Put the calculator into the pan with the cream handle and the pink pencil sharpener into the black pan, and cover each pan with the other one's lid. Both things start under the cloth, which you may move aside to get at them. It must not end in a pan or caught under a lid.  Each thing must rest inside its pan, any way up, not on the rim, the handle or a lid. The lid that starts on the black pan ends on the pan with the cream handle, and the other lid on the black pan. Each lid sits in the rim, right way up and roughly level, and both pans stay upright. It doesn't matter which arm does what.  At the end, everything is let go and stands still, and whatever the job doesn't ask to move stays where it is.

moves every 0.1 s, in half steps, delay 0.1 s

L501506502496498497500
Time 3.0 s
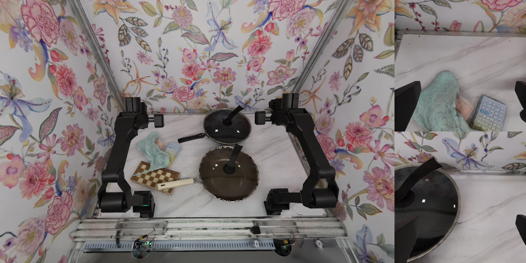C550 R583649397496564577600500505085 L433651392500567574600498502087

L498526505488492490500
L498550510475482482500
L497574511464472474500
L497590506456464472500
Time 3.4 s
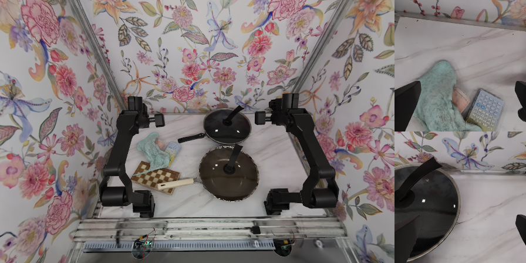C550 R583649397496564577600500505085 L433658393500576565599490511086

L495600503448458471500
L495600496447452473500
L496600488445448477500
L498592483448448482500
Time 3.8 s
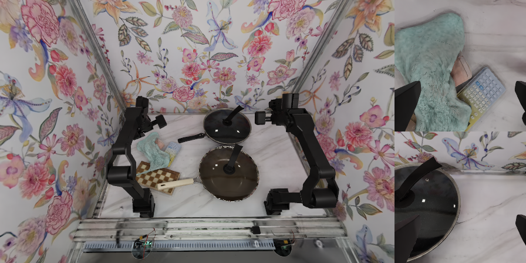C550 R583649397496564577600500505085 L432677392500594535587483546086

L498582479451452488500
L496566480460458494500
L497548481469468496500
L499528489481480499500
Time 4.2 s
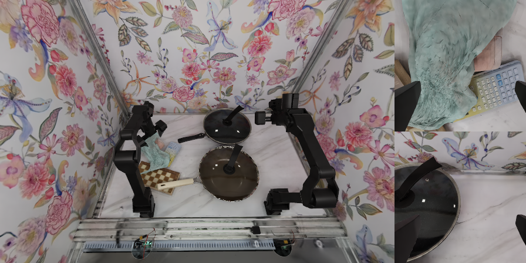C550 R583649397496564577600500505085 L432693388501600503567497574086

L500512496493492499500
hold
hold
hold
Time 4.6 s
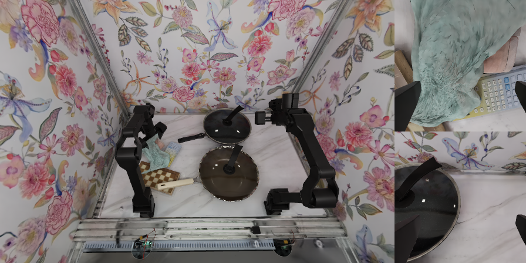C550 R583649397496564577600500505085 L432695386501600498562501578086

hold
R497502499
R487506498496500505500
R475514495493502508500
R463520490490504512500
R451528485486506516500
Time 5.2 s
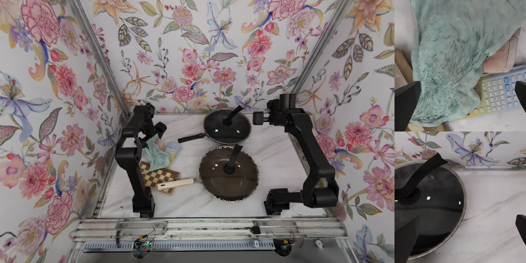C550 R579651396493566574600504505085 L432695386501600498562501578086

R444532480483506518500
R436536473481508519500
R433538468478510518500
R429542460475510518500
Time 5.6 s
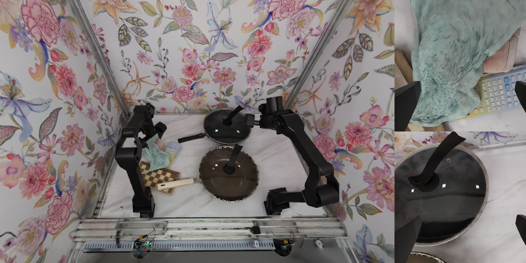C550 R567657391489574566599516499085 L432695386501600498562501578086

R430542453474512516500
R431542446475514513500
R432542441475516509500
R439540437477516508500
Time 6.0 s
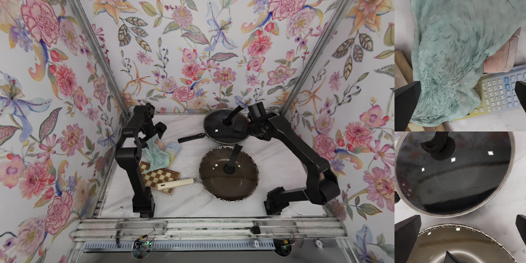C550 R553666381487583554596524486085 L432695386501600498562501578086

R445536434478516505500
R451534433480516501500
R457532432484516499500
R465528435487518498500
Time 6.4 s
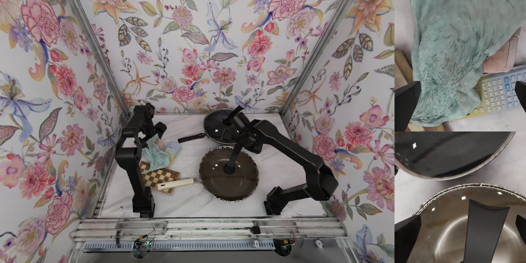C550 R542673367491590542593523472085 L432695386501600498562501578086

R471524436489516497500
R478520441493514495500
R484516448495514496500
R486514456498512496500
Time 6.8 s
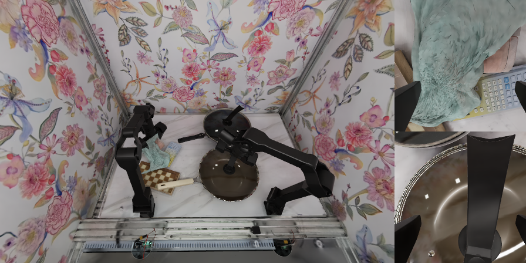C550 R536677355498593537591518462085 L432695386501600498562501578086

R489510463498510496500
R493508470500508496500
R498506479501506497500
R498502488
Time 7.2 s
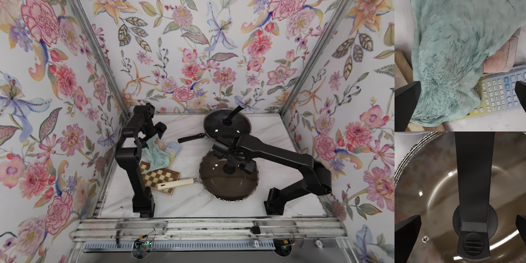C550 R535679348503593537588515455085 L432695386501600498562501578086

R500500496
hold
hold
hold
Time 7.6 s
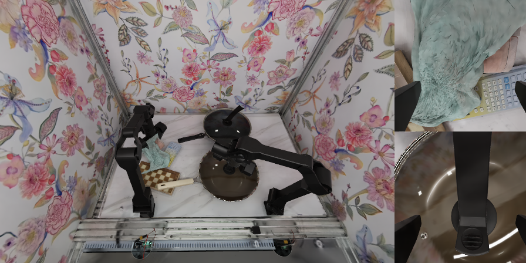C550 R535679346503593537588515455085 L432695386501600498562501578086

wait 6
R497512499500502500490 L494506497500502500492
R496522500500504500490 L488512495503502501492
R494530501500504500487 L490520494503502501495
R496530500499504498492 L495522498
R496530500500502500488 L499522498498500501495
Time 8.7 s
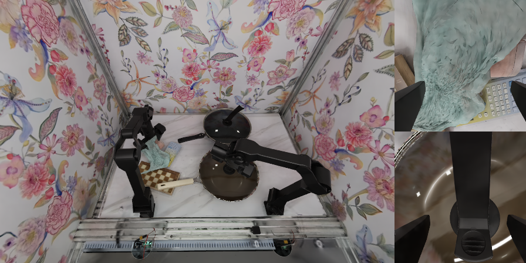C550 R534683347504593537587515453065 L430698386501600499563500578076

R497530499 L500524500
R498530501500500500487 L500524500
R500528500498500501495 L500524500
R500516500500500500460 L499516498500500500460
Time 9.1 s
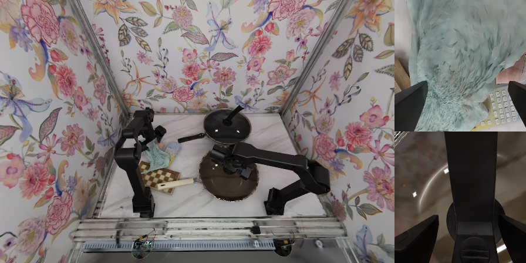C550 R534689347505593537587515452049 L430702386500600499563501577074

R500506500500500500460 L499506498499500498460
R499502498500500500464 L500502500500500500460
R500502500499500498471 L500500500500500500462
R500502500500500500471 L499504498500500500470
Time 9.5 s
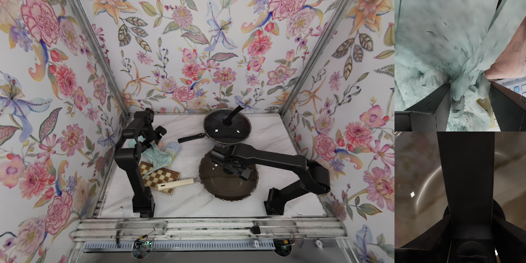C550 R534690347505593537587515452029 L430703386501600500564499577021

R500502500500500500471 L495506496498498501488
L500498500500500500494
L501498502500500500494
L501498502500500500494
